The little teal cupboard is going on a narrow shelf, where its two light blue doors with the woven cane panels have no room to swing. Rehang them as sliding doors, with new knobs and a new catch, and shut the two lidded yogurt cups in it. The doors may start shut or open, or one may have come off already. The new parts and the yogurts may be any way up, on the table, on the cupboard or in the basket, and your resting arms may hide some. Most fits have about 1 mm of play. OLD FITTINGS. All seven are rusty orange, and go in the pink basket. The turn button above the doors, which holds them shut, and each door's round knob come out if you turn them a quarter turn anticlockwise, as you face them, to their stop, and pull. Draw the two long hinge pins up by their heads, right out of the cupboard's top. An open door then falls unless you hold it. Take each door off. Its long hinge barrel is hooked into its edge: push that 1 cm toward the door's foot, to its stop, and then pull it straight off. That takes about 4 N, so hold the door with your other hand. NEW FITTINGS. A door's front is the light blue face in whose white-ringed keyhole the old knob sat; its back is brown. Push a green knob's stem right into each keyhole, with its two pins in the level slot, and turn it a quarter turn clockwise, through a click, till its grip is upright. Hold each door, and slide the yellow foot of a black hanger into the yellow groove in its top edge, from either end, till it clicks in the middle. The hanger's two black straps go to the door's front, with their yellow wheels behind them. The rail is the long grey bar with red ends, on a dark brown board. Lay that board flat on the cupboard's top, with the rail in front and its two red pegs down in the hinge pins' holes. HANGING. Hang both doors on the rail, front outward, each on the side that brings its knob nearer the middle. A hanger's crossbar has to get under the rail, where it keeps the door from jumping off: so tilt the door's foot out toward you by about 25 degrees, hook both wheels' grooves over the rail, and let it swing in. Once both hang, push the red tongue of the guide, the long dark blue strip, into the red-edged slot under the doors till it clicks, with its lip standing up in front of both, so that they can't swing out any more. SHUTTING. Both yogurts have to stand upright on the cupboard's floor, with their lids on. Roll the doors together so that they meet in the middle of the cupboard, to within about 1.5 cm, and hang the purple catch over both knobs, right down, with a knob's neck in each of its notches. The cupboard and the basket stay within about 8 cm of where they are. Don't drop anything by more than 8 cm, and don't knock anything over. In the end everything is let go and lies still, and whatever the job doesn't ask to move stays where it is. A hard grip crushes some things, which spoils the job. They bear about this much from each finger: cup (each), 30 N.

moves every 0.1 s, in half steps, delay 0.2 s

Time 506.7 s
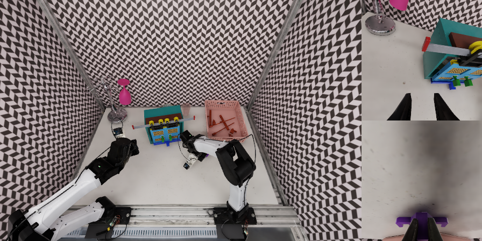C550 R524716360527592527427501568014 L430669356498550586595474517028

R477402517516512518490 L434494496502494475500
R477408519518512518490 L459498498500500482500
R467412523523520527490 L489502496498506488500
R455416525526528536490 L516502497499512493500
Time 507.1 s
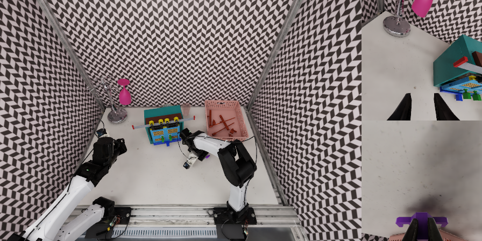C550 R524711357527594520429505570014 L414668356493549587588463528028

R447414527529534543490 L519502497499512496500
R440408528533536548490 L513500497499510496500
R438408529532538549490 L512500498500508497500
R437408528533538551490 L513498497500508497500
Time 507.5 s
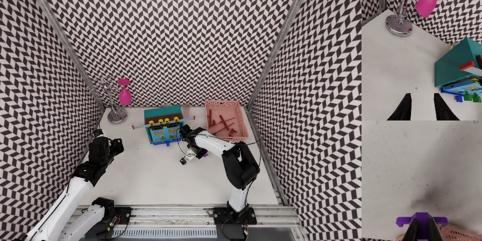C550 R520705357519596521439495579014 L413668356495550587587460528028

R438412532533538551490 L509498498
R438412532533538551490 L503498497
R436412536534540552490
R436412536535540554490
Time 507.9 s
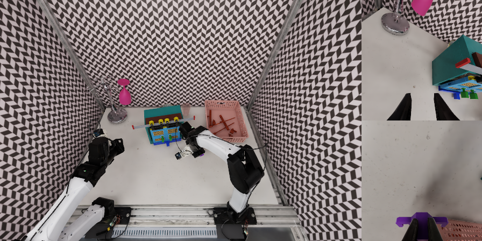C550 R514699357507597524456481588014 L414668356499550587588459525028

R436410539537540555490
R437408540537540555490
R440414538534540555490
R442420537534540555490
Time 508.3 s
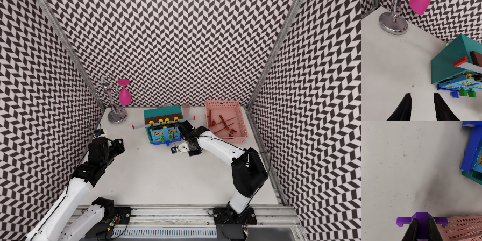C550 R508694359496595531478469592014 L415668356500550587588459523028

R443420535534540555490
R443416538535540557490
R443412541537540558490
R444410542538542560490
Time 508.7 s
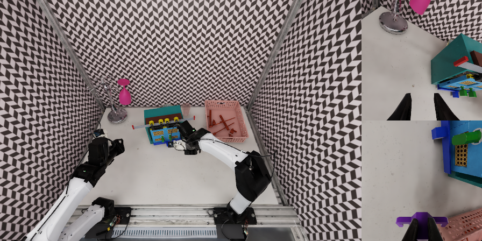C550 R503691360486591538501462592014 L415668355500550587588459524029

R444410542538542560490
R445408544538542560490
R448408547538544560490
R449406549541544560490
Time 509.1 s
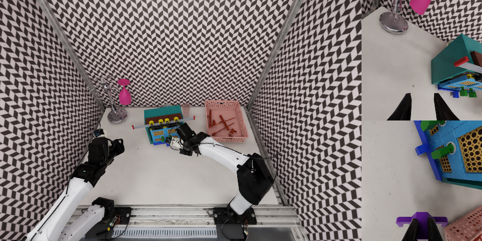C550 R497689361478586546524459588014 L414668355500550587588459524029

R451408547541546560490
R451406547541546560490
R452402549542546561490
R455402549542546564490
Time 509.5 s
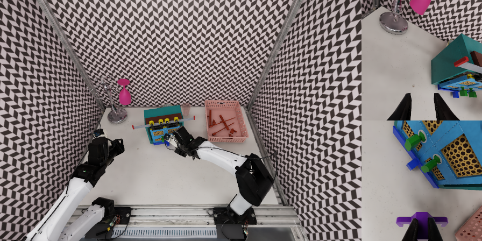C550 R492689363474579555546460579014 L414668355500550587588459524029

R457408548540546563490
R457414545539548564490
R457416545539548564490
R458424544538548563490
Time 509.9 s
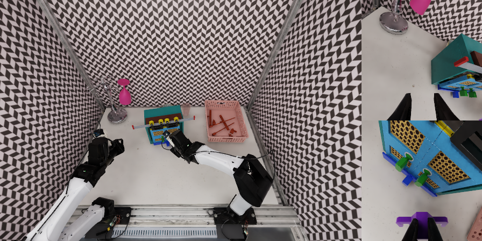C550 R487687365472569567567464565014 L414668355500550587588459524029

R461424541538548563490
R461420541537548565490
R462420538537548565490
R466420537536546564490
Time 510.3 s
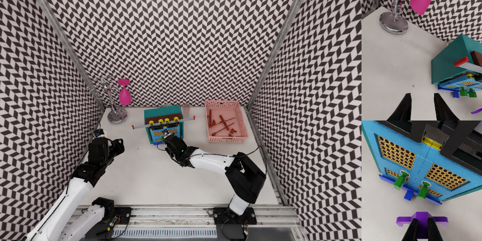C550 R481688367474559576583473549014 L414668355500550587588459524029

R473418533534540555490
R478416529532532549490
R481414527531526545490
R478416527528524542490
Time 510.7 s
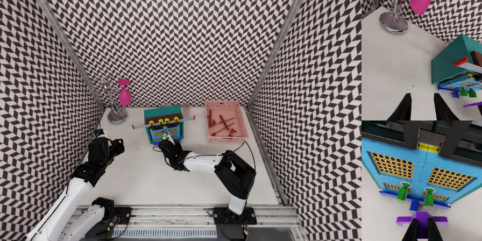C550 R477690369479551583593483534014 L414668355500550587588459524029

R475422524528522539490
R474426522527520538490
R477420522527516535490
R480410523526514533490
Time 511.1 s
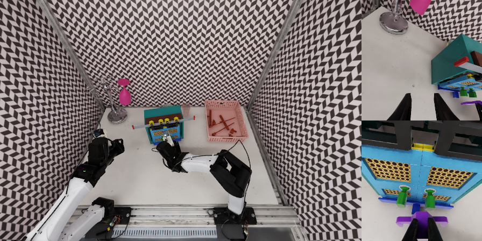C550 R476692369482548586596488526014 L414668355500550587588459524029

R483406523524512532490
R483406523526512530490
R483408520525510529490
R483410520525510529490
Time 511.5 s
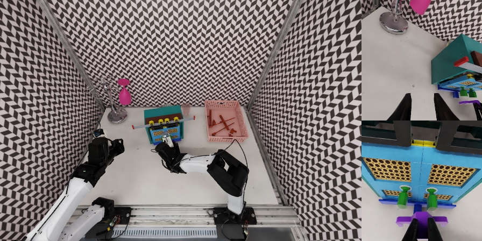C550 R475692370483547587597490524014 L414668355500550587588459524029

R483418517522508526490
R488432513517506523490
R494448508511502517490
R498462504508500512490
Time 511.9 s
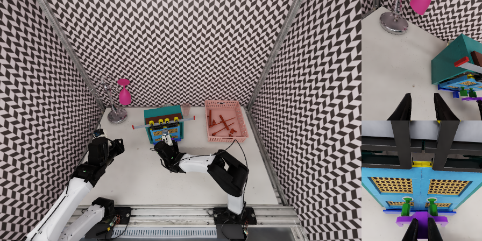C550 R474687371484540590598495520014 L414668355500550587588459524029

R498476501505500506490
R498492501
R500506500
R500510500
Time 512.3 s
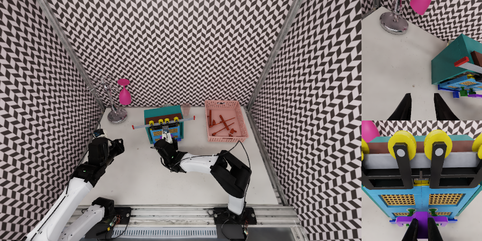C550 R473680372482534592598501519014 L414668355500550587588459524029

R500510500
R499510498
R499510498
R499508498
R500508500
R499508498
R500508500
R499512508495498497490
R496516517492498497490
R494516526492498497490
R492518533489498496490
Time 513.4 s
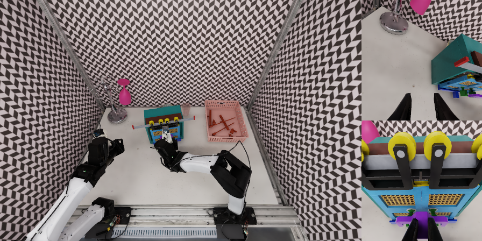C550 R473680372482535592598501519014 L414668355500550587588459524029

R498520538489500496490
R500520537490500498490
R501520528492498497490
R500526518493498498490
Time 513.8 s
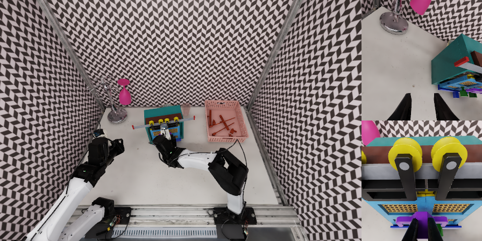C550 R471680377482537591598501520014 L414668355500550587588459524029

R499530511
R499526508
R501526507
R503524503
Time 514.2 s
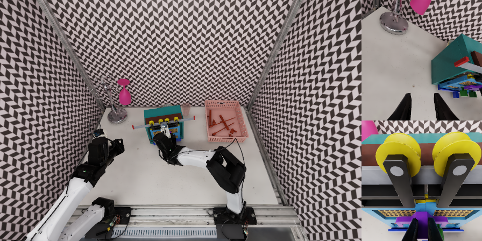C550 R470682379481540590598500520014 L414668355500550587588459524029

R504526502
R504524502
R506526500
R506528500
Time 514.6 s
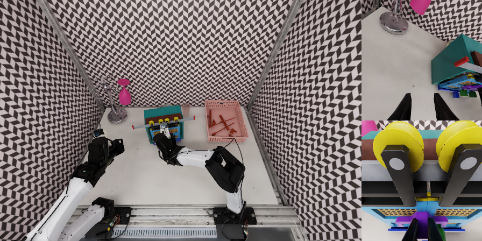C550 R470683379481540590598501521014 L414668355500550587588459524029

R507528499
R507528499
R507528499
R506524500
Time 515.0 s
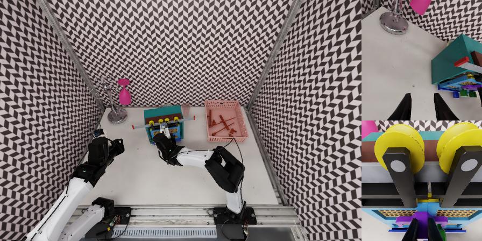C550 R470683379481539590598501521014 L414668355500550587588459524029

R504514502
R504506502
R504506502
R504506502
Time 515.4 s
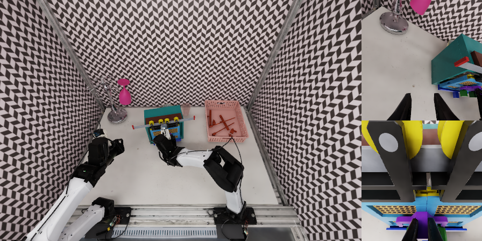C550 R470685379481540590598500521014 L414668355500550587588459524029

R503506500
R502504499
hold
hold
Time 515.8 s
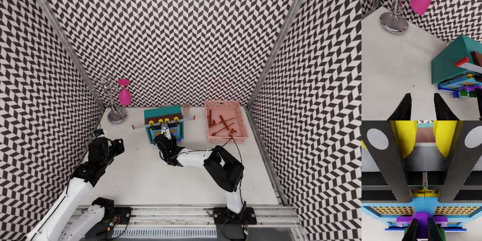C550 R471686379481540590598501520014 L414668355500550587588459524029

hold
R503504500
R504506502
R504512502
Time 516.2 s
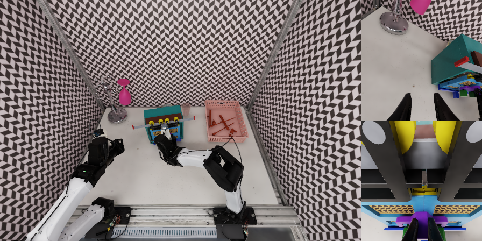C550 R471686379481541589598500520014 L414668355500550587588459524029

R503512503
R501512504
R500510503
R498506504
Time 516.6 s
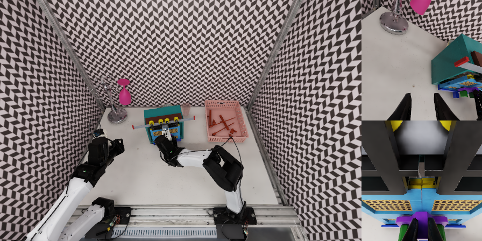C550 R472689379482542589598499521014 L414668355500550587588459524029

R498508504
R501514504
R501516502
R503516500
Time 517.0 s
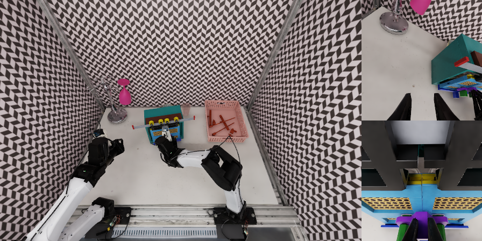C550 R471690379481541589598501521014 L414668355500550587588459524029

R503516500
R503514500
R503516500
R503516500
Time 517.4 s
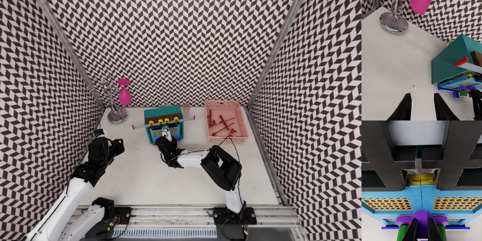C550 R471690379480539590598502520014 L414668355500550587588459524029

R504514499
R503514497
R503514497
R503514497
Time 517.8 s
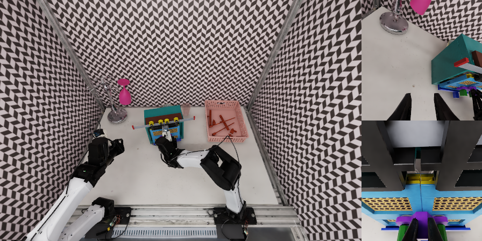C550 R471690380481539590598502520014 L414668355500550587588459524029

R503514497
R503514497
R503514497
R503512497
R503514497
R503512497
R503508497
R504504499
R504504499496500495514
R504506499496500495513
R504504499497500497511
R500482503
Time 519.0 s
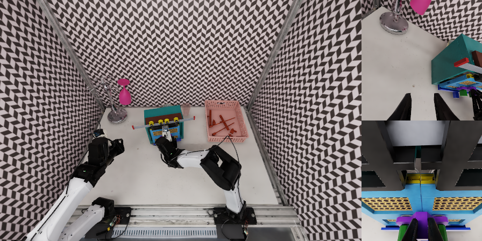C550 R471692379481540589598501520020 L414668355500550587588459524029

R495460507509502508500
R494454508511502509500
R494454508511502509500
R494456508511502509500
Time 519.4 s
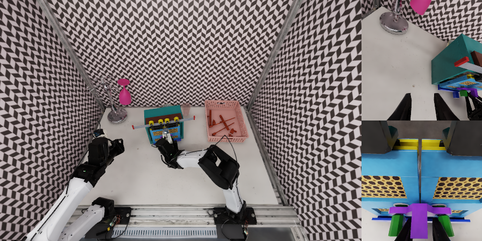C550 R473697378482545588598497521025 L414668355500550587588459524029

R494458508509502508500
R495462507506502508500
R495472504505502506500
R495482504
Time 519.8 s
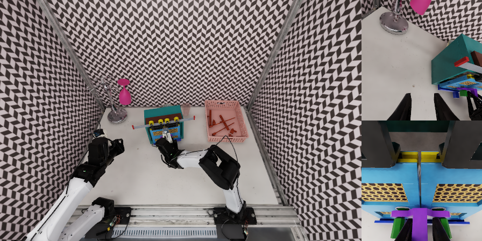C550 R472694379482543589598499521025 L414668355500550587588459524029

R498496501
hold
R499506498
R499506498
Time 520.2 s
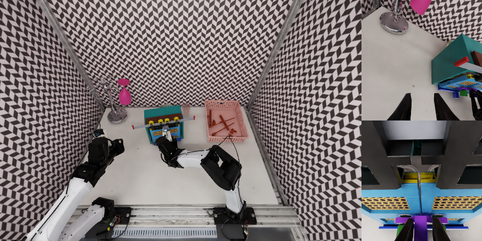C550 R472691380481540590598501520025 L414668355500550587588459524029

R499506498
R499504498
R499504498
R499504498
R499504498
R499504498
R504502480
R510500462
R519498442497504497500
R525496421
R522490412
R525490418496504495500
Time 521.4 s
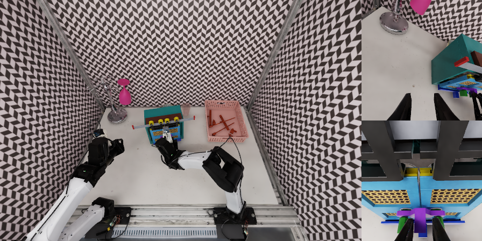C550 R473689375482540590598501520025 L414668355500550587588459524029

R522492431498506494500
R522504455496506493500
R519498445496504493500
R517488428496502495500
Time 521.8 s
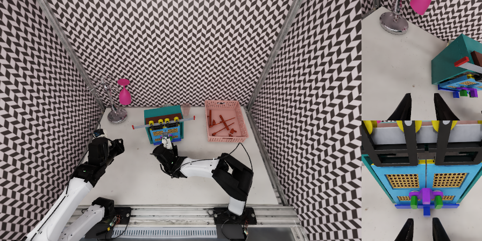C550 R473684364481539590598502520025 L414668355500550587588459524029

R514488436
R516496460
R522516486498504494500
R523528496497504490500
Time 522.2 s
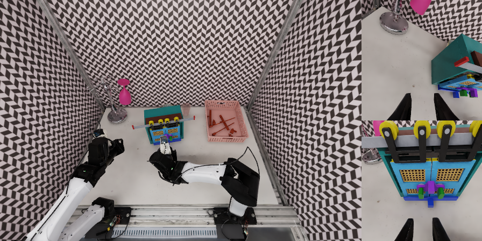C550 R471679355479539590598504522025 L414668355500550587588459524029

R520526496497504490500
R519524497498502491500
R516522497498502494500
R512514498
